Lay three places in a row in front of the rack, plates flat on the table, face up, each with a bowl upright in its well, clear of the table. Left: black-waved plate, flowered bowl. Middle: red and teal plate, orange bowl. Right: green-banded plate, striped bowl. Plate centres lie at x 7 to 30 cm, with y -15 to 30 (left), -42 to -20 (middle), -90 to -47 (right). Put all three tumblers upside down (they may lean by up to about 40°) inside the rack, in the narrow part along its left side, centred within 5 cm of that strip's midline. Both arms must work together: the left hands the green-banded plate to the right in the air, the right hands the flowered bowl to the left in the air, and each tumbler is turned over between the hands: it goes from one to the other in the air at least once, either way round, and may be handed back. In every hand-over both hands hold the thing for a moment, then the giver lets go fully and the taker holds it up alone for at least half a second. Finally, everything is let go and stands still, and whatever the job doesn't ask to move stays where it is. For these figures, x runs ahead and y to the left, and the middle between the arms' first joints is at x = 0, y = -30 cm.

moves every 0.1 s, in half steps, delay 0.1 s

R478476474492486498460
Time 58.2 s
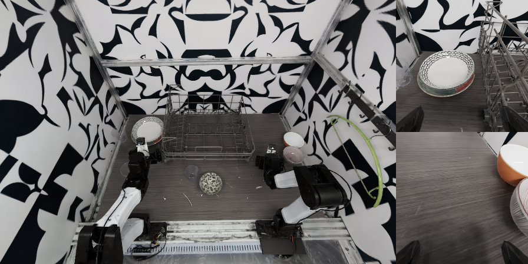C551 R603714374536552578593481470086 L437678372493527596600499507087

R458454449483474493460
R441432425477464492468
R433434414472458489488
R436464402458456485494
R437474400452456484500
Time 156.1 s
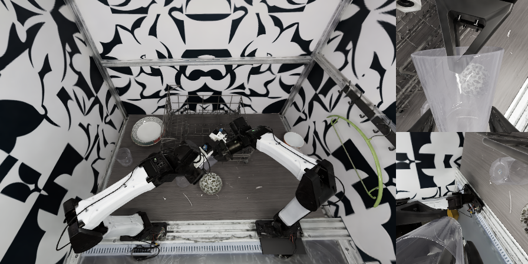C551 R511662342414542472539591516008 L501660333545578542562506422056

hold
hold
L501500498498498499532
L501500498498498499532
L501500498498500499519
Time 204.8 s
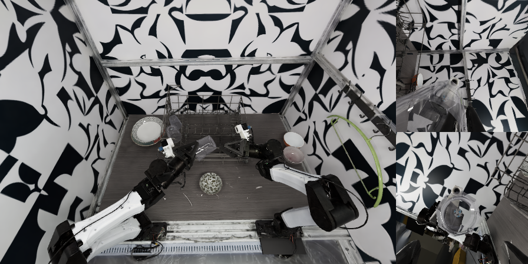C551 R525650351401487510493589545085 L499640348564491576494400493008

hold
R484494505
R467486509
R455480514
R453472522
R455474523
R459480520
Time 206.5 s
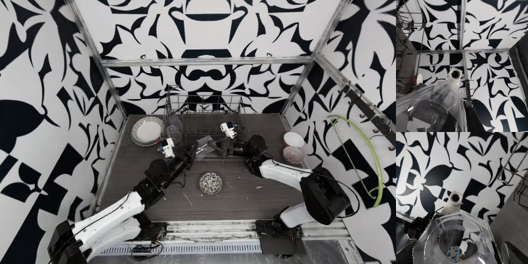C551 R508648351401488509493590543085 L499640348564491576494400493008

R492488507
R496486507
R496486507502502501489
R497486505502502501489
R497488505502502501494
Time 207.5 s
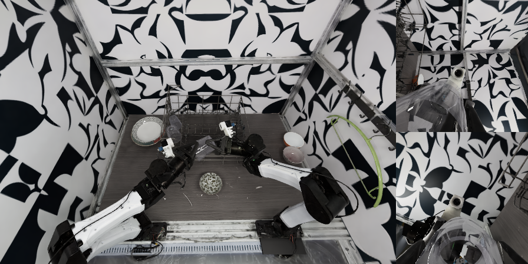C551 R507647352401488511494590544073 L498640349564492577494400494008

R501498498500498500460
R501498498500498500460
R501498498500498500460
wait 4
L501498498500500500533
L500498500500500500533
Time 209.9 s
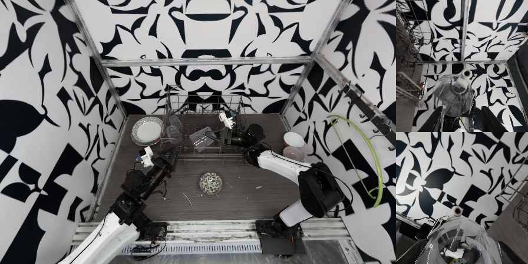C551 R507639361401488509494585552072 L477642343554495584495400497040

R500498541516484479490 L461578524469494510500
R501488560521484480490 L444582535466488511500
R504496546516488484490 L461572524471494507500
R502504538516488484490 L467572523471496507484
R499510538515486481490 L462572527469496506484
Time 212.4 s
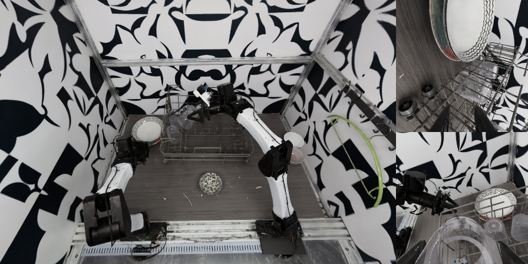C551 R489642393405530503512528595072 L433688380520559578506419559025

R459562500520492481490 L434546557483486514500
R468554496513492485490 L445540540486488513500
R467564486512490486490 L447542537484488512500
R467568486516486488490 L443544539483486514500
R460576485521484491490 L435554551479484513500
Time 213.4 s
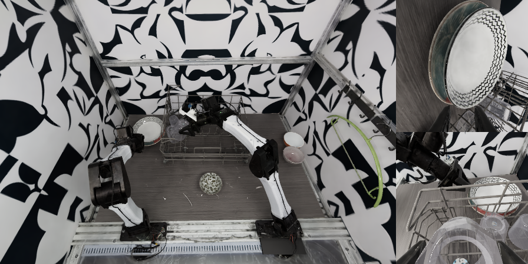C551 R477666391410544501504506600072 L420698396508569572507428569025

R463534479523482508490 L485520489491496504500
R467530481520484509490 L485518489491494504500
R475526484514488508490 L487518490492496502500
R479534488509490505490 L492514493493496501500
R483534490503492504490 L495510497
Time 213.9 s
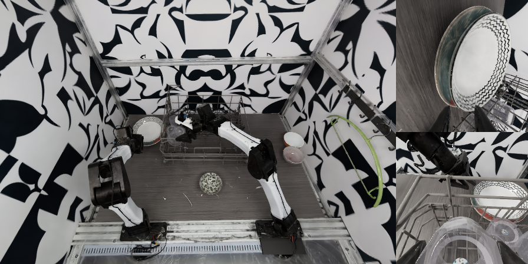C551 R472673388409542499497494600072 L418700395506571570507430571025

R482530492501494503490 L498504499
R483536490
R484544488496494500490
R485548487494494499490
R486548488494496499490
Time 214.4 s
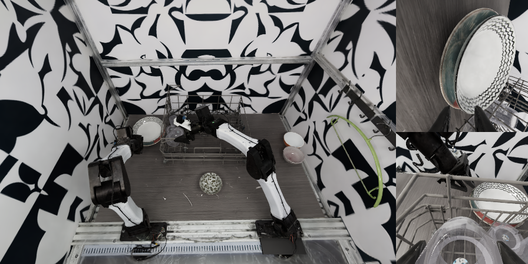C551 R469675388408540500496491599072 L418701395505573569507431572025

R489542487494496499490
R491534488494496499490
R492528489494496499490
R494526490494496499490
R495526488494496499490
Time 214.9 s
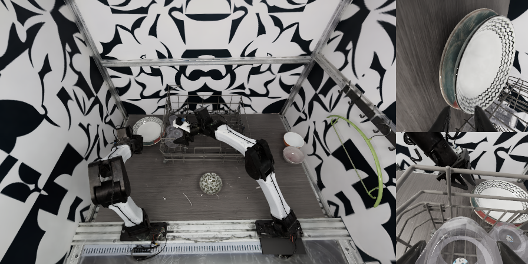C551 R468678388408540500496490599072 L418701395505572569507431572025

R495526488494496499490
R497524489494496499490
R497518489494496499490
R499508493
R501498494
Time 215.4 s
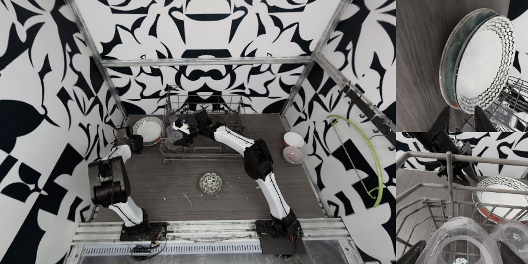C551 R468681387409541499495492600072 L418701395505572569507431572025

R500494496
R500496496
R501496498
R501496498
hold
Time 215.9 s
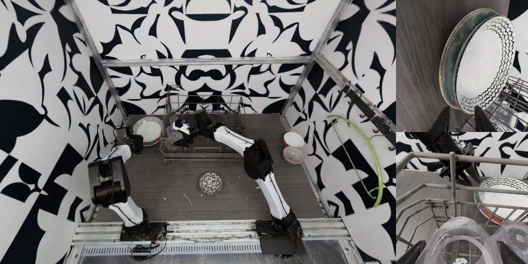C551 R468681387409541497494493600072 L418701395505572569507431572025

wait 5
R497508498
R491518495
R491530495
R492534498
R494528503
R492524509505502496490
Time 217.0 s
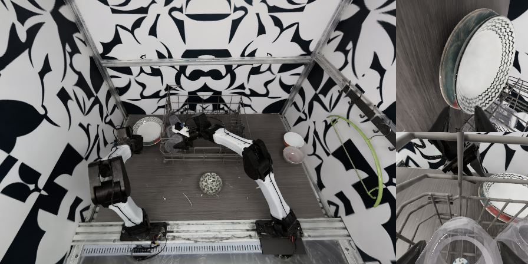C551 R467686385409542496493495600072 L418701395505572569507431572025

R490520510506502490490
R487522511504502484490
R491520508503502486490
R493522508504502481490
R492528507505502480490
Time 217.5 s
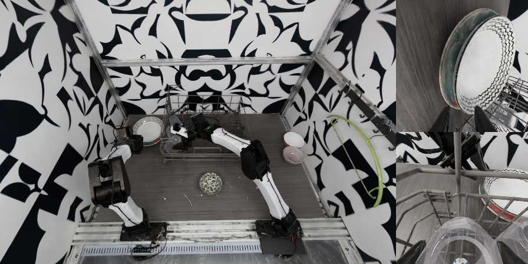C551 R466688385411545496493495600072 L418701395505572569507431572025

R490532506505502475490
R494530503503502479490
R497526498503502483490
R497522496501500489490
R498518499502500492490
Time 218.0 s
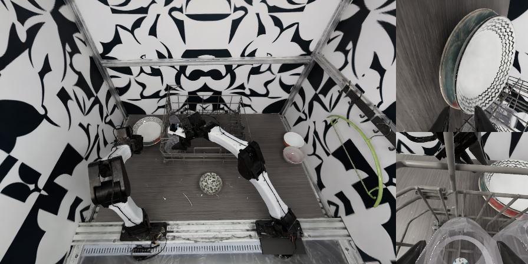C551 R465690386416553497493495600072 L418701395505572569507431572025

R500514504503500495490
R499510506
R499508506
R500504504
hold
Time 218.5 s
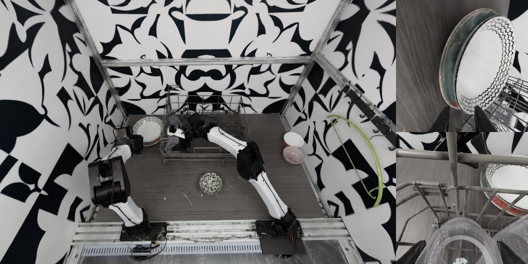C551 R465692386417556497493495600072 L418701395505572569507431572025

hold
hold
hold
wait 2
R500500500500500500515 L503514511499502497500
R500500500500500500515 L506528522498502495500
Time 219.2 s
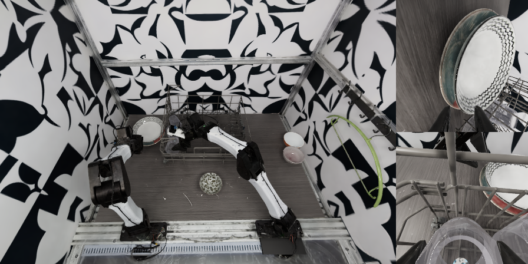C551 R465692386417556497493494600072 L418701395505572569507431572025

R500500500500500500514 L507538529499500493500
L510544531498502492500
L513536530499502493500
L512526532
R523488499 L513522530
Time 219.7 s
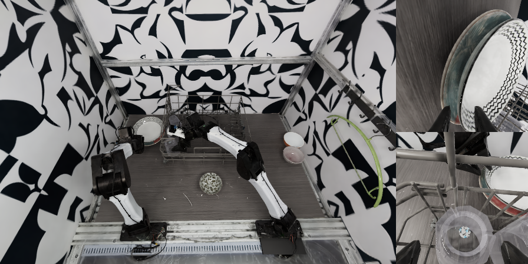C551 R465692386417556497493494600085 L416708399506574567504433574025

R547474501 L516524529
R569458500 L518520521
R581428502 L517514514
R586394507508498509500 L515508506501504498487
R582382500511492513500 L513504505501504498487
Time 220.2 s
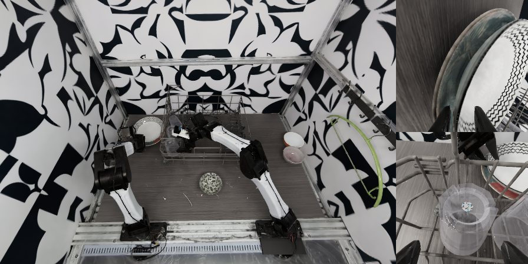C551 R473693387419559497493497600085 L417710403506573568503432573022

R576394492511488513500 L514506503501504498492
R572406486509484512460 L514506503
R574418482508484511460 L513508501
R575416480508482511469 L511506501
R560426479507486508489 L507504499
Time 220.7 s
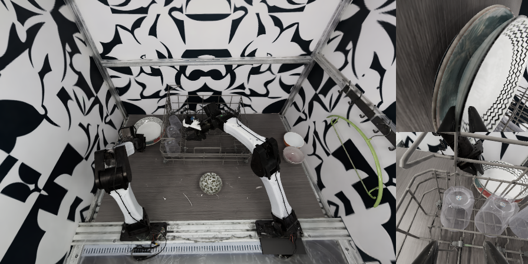C551 R485677389415553497489488599044 L417711404507573569504431572012

R561418470507488508494 L505504498498502499489
R562410459507490508500 L504502497500500500489
R571398451508492511500
R561414456506494510500 L499492502
R557432443500502504500 L499492502
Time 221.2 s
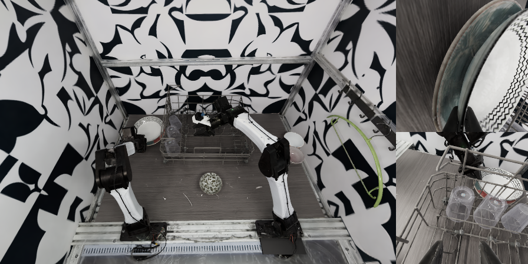C551 R496666387414550496485483597036 L418712403508574567504432574004

R552452428494508499500 L499492502
R553460413490514494500 L499492502
R542454438497514498500 L499492502
R536458440500518496500 L499484502
R532476435500520491500 L499476502
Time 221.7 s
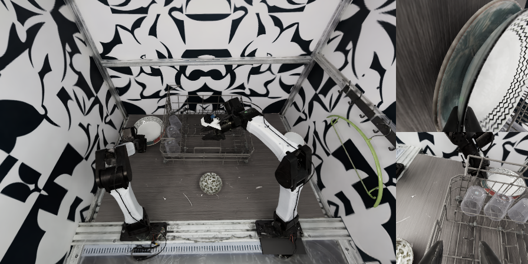C551 R505659375414551498489485598036 L418712403508573568504432573004

R536494419496524486500 L497470501
R526490437499520490500 L497468501
R522498441505518487500 L495454502
R517516445509516484500 L490440501
R519540433508516477500 L485428506
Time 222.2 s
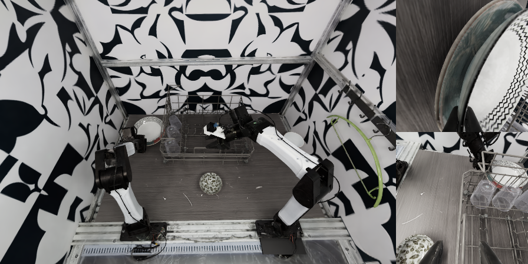C551 R509658361419558505496486599036 L419712402508574567504433574004

R516530447508514482500 L485428510
R520528456511514485500 L481416517510500503497
R525534459512514486500 L479404520514500503497
R529550448512514484500 L473390524516502504497
R524534458510510487500 L472392525520502505497
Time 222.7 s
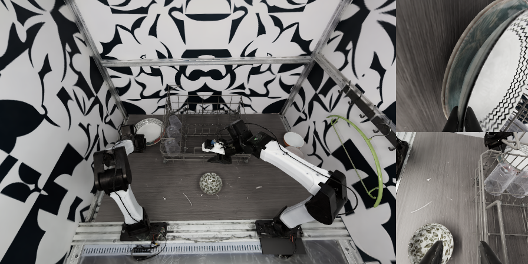C551 R512668347427568509497484599036 L419710400509579561502439579004

R523532463510510490500 L476400530522502506497
R525536464512512491500 L483412530522504506497
R530552450511512488500 L489422528520504505497
R524538458510510490500 L491426529522504506497
R523534467509510492500 L489424533524504507497
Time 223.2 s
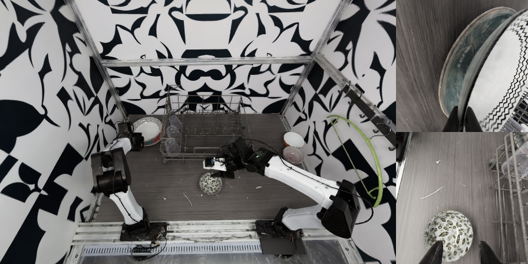C551 R515678335435575512496481598036 L417706399508580560501440580004

R525538468509512492500 L488422534524504507497
R531550458510512490500 L489426533524504507497
R528540463509510492500 L490440526520504505497
R524530474507512495500 L494468515512502502497
R519524483508512498500 L498496508
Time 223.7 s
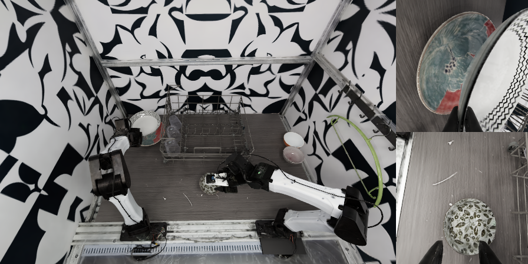C551 R519688325442580515495478597036 L416696403508573567504432573004

R519526483506512497500 L499512502
R517522482506510497500 L500514500
R514516487507510499500 L500514500
R513512493506510501500 L500514500
R513510493504510500500 L500514500
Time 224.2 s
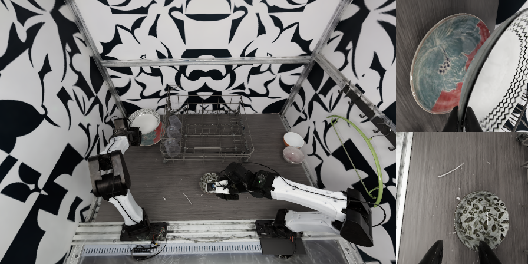C551 R522693321445582518496476597036 L416695403508572569504431572004

R512508495504508500500 L501514498
R510508494504508500500 L501516498
R513510493504508500500 L502516497
R511508497503508502500 L500514496
R511504501503506502500 L500512496
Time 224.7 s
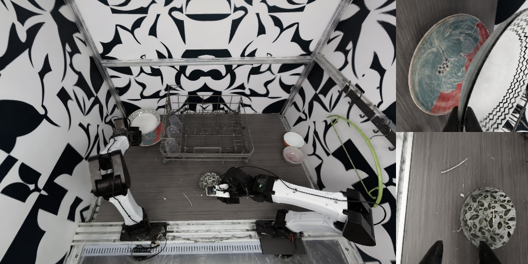C551 R523695318448583519496475597036 L415695404508572569505430572004

R507498504504506505500 L502510497
R507496504504506505500 L502508497
R507498504503506504500 L500506496
R507498504503506504500 L500504496
R505498503
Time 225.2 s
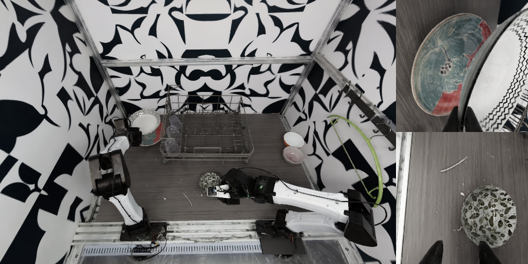C551 R523696318447583521497474597036 L416696404508572568504431572004

R503498502
hold
hold
hold
hold
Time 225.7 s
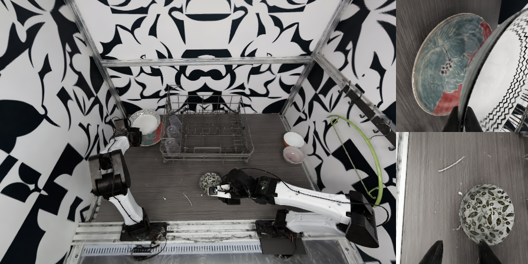C551 R524695319447582523500473596036 L416696403508573568504431573004

R491518504 L494502469497500501497
R481534505 L488504440
R474548510 L484502415496502503497
R475542509 L484480431
R473534512 L486462439508506507497
R470530513 L491460438510508506497
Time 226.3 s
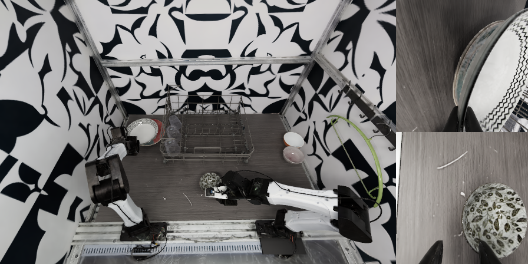C551 R521702319448583522499474597036 L412702391507577564502436577004

R468536512 L492472420507510504497
R475532509 L495478435505508503497
R476526510 L493482434503508504497
R476522510 L497486427503510504497
R476526510 L499490412500510500497
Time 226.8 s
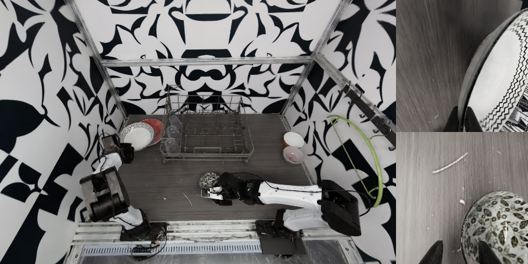C551 R517708321447582522500474596036 L408700378505575566504434575004

R483524506 L500492427500510500497
R483524506 L502492428498510499497
R483524506 L506496423498514499497
R483528506 L507498410498514499497
R486524504 L511498424497512498497
